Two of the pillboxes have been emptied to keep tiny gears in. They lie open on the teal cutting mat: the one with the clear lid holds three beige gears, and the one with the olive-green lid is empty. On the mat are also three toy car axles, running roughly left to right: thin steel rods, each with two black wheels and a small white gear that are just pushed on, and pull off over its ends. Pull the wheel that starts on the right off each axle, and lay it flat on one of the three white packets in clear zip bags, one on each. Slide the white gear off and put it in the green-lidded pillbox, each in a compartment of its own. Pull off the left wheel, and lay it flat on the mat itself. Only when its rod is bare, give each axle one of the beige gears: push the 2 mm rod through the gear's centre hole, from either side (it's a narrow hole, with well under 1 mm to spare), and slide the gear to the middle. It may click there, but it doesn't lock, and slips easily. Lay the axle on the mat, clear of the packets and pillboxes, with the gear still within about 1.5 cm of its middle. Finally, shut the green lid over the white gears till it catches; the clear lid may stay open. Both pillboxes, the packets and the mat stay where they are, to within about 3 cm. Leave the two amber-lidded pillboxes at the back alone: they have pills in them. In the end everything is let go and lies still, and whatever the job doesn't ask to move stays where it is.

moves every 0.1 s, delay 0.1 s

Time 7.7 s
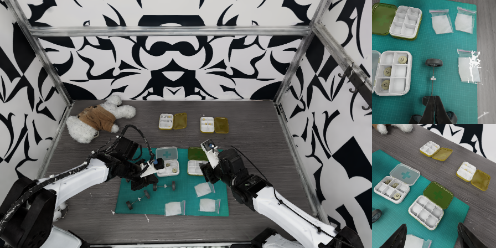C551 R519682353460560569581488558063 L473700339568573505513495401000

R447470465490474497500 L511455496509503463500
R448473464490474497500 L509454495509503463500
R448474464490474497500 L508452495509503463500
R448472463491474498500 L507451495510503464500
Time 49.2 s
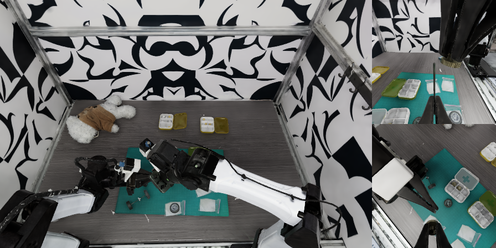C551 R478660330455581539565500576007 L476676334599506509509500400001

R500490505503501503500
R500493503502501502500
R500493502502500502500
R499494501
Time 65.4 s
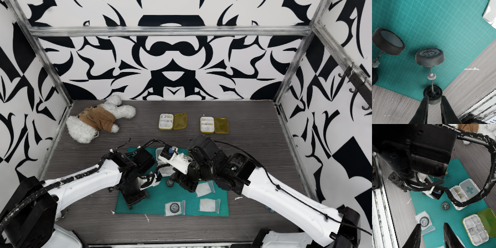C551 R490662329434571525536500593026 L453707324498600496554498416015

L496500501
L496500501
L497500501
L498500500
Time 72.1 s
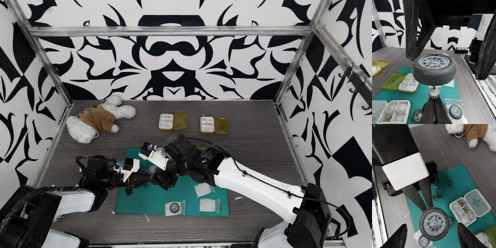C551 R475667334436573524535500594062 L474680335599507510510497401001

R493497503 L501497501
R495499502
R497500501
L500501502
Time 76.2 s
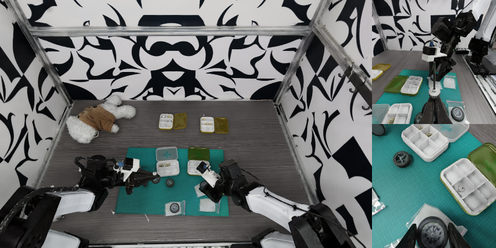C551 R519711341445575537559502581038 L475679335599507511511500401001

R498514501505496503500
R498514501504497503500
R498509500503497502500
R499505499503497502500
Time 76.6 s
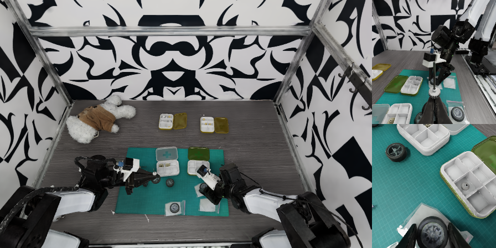C551 R519716341444573539558501582038 L475679335599507511511500401001

R500500498503497502500
R501501496501498501500
R502504493
R502504493
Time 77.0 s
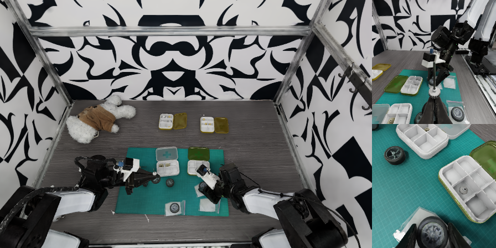C551 R519716342443572540557500582038 L475679335599507511511500401001

R501503494
R500501497
hold
hold
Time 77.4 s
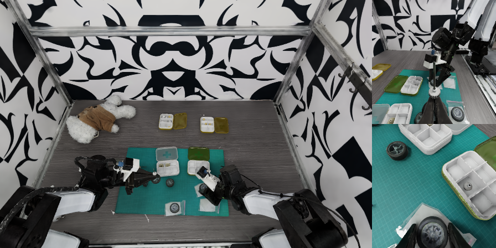C551 R519717341442572539556500583038 L475679335599507511511500401001

hold
hold
R501500499500500500514
R501499499500500500513
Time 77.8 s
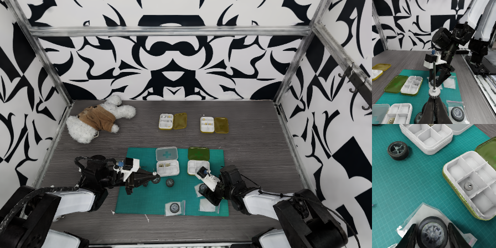C551 R519717341442572539556500583039 L475679335599507511511500401001

R498484499500499500509
R495468499
R482452501500497502500
R471444504500495502500
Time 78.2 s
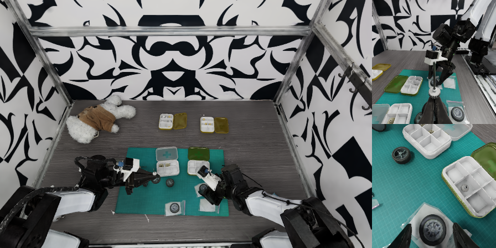C551 R518711341441570540555499583050 L475679335599507511511500401001

R464447500498493502500
R464452497496494501500
R465452497495495501500
R464450499496496501500
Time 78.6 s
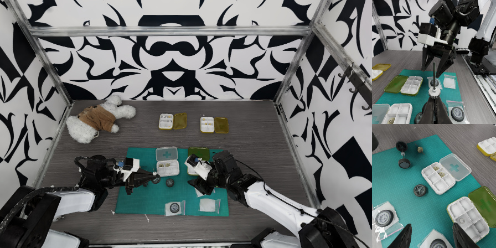C551 R506692343433565537546498589050 L475679335599507511511500401001

R461453496497496501500
R459459491497496500500
R457475480496496500500
R456486474497497500500
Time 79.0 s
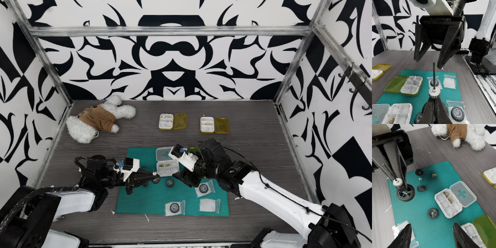C551 R491674340427561531537498593050 L475679335599507511511500401001

R461498481497500499500
R465502494497503499500
R470500510499506500500
R472497518501506502500
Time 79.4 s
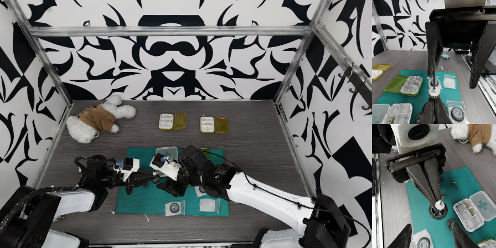C551 R479675331426564523530501595050 L475679335599507511511500401001

R480494516502506502500
R486491511502504503500
R491489508502504503500
R492489508502503503500
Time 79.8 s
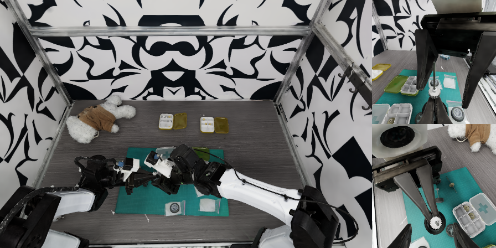C551 R475676334428564525533501595050 L475679335599507511511500401001

R492490507502503503500
R493490507501503502500
R494492506501503502500
R496496504
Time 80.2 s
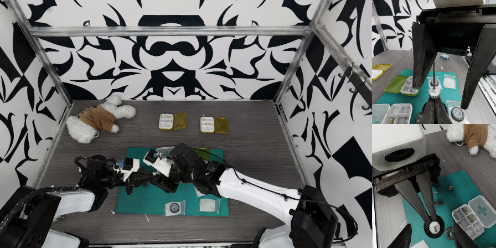C551 R474674335426562526534500594050 L475679335599507511511500401001

hold
R500502500
hold
hold
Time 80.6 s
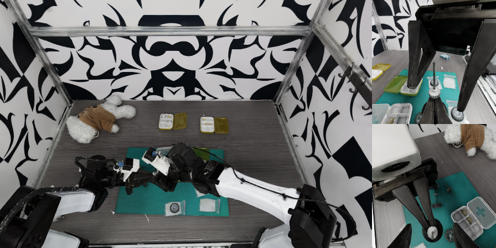C551 R473674336427562528535500593050 L475679335599507510511500401001

hold
R500500499500499500460
R500500499500499500460
R500500499500499500475
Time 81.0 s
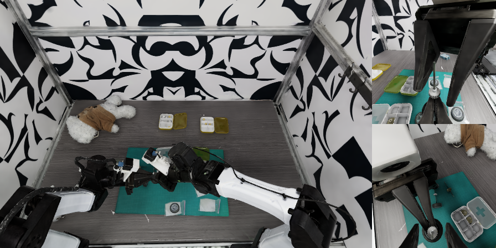C551 R473674336427562528536500593022 L475679335599507510510500401001

R500500500500500500495
hold
hold
R500492500
R500483500
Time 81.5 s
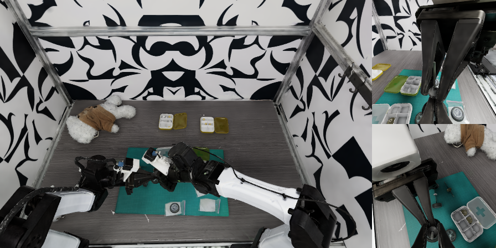C551 R473674336427562528536500593011 L475679335599507510510500401001

R501475500
R501470500
R501470499
R502469499
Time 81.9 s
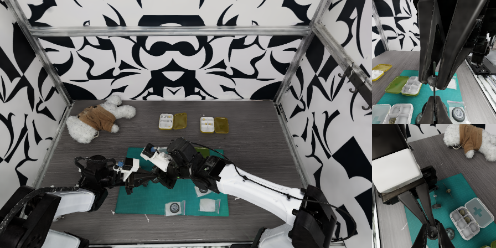C551 R473668336427563527536501593011 L475678336599506511511501401001

R516473494
R530477490
R542494496501502500490
R548514503499503498490
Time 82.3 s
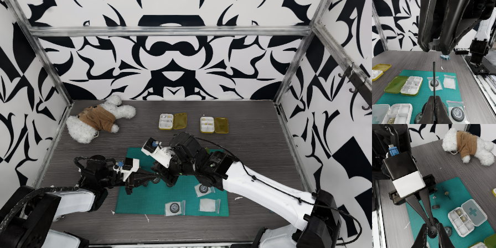C551 R476659335426561529537500593011 L475679335599506510510500401001

R544543516497504495490
R535559524496503494490
R528559529497503496490
R523554532499502498490
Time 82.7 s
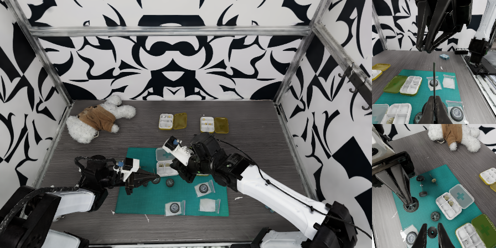C551 R491669342432564534545501589011 L475679335599506510510499401001

R521552533501502500490
R521551534502502500490
R521550534502502500490
R521549535502502501490
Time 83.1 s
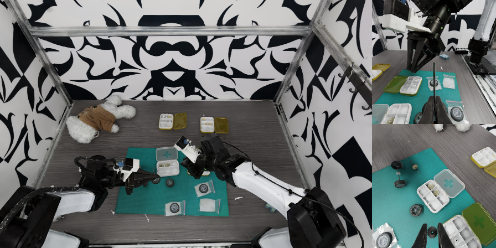C551 R499687354437568537552502585011 L475679335599506510510500401001

R521547533502501501490
R520547531502501501490
R513538520
R506531510503498501490
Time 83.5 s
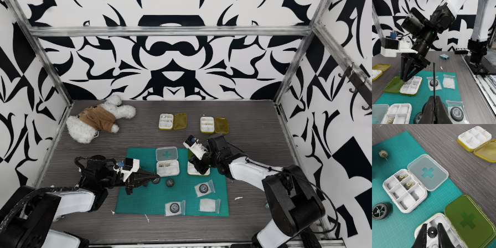C551 R507703367440569541558502582011 L475679335599506510510500401001

R501523501503497501490
R499521497502497502490
R500516495501497501490
R500512493
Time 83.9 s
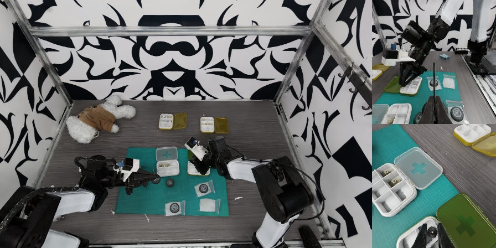C551 R507710370440568543558500582011 L475679335599506510510500401001

R501507493
R501507492
R502508491498498500490
R502509490497498500490
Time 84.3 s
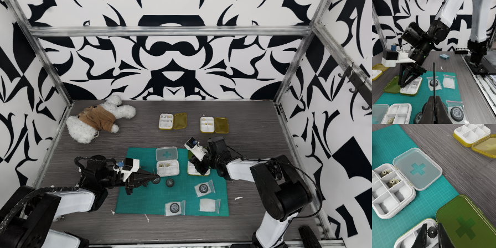C551 R507710370439567544557498582011 L475679335599506510510500401001

R502508491497498500490
R501505495
R501503498
R501502499
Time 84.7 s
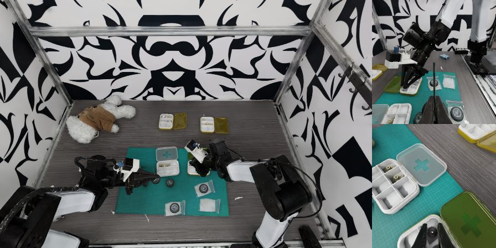C551 R507712368439567541556500583011 L475679335599506510510500401001

R501502499
R501502499
R501502499
R501502499
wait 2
R500500499500500500540
R500499500500500500540
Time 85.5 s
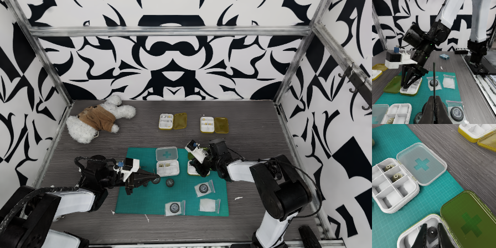C551 R507712368438567541556500583016 L475679335599506510510500401001

R496484495500499500533
R492469491501498501500
R480459476502495503500
R468450465505493505500
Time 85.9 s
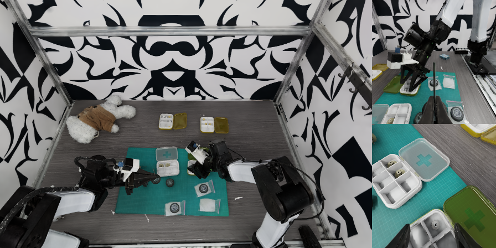C551 R508711365439569539555502583054 L475679335599506510510500401001

R461453455504491506500
R464463449502493505500
R468468451501495504500
R469468452501496504500
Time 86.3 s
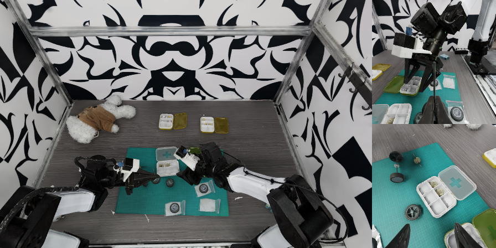C551 R495697351430563533543500590054 L475679335599506510510500401001

R468466457501497504500
R469466461501497505500
R470473477501500504500
R469475494502502504500
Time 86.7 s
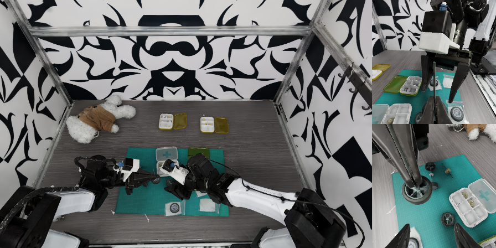C551 R484690334425561525532501595054 L475679335599506510510500401001

R469477510503505504500
R469482517502505503500
R479485515502505503500
R487484511503505504500
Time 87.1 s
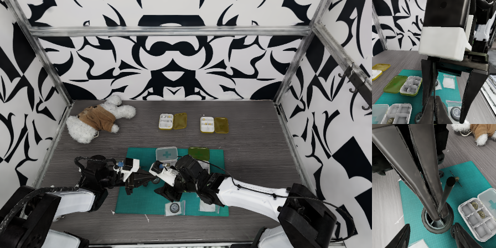C551 R476689333425562524532502595054 L475679335599506510510500401001

R492482507503504504500
R493482506503503505500
R493482506503503505500
R493482506503503505500
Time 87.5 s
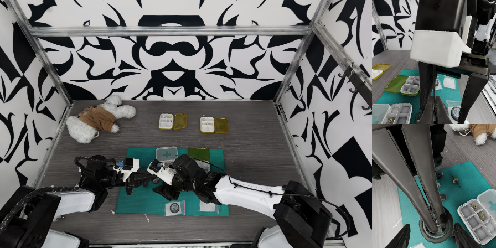C551 R475689334425562525533502594054 L475679335599507511511500401001

R493483506503502504500
R494485505503502504500
R497490503502501503500
R500495501
